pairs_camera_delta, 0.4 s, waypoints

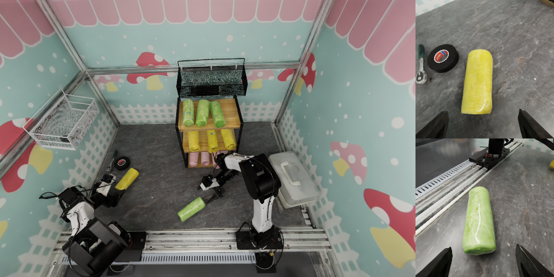R -15 275 840, -71 70 8, -58 -65 50, 76. L -455 247 850, 23 -21 95, 91 39 -14, 80. Camera 893, -2 -64 -77

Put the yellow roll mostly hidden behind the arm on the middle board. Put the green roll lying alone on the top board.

R: position x=+1 y=+3 z=-8 rotation rx=-3.1 ry=+0.6 rz=+0.0 grip=+1 | L: position x=-7 y=+9 z=+5 rotation rx=+8.7 ry=+2.5 rz=-0.9 grip=+1
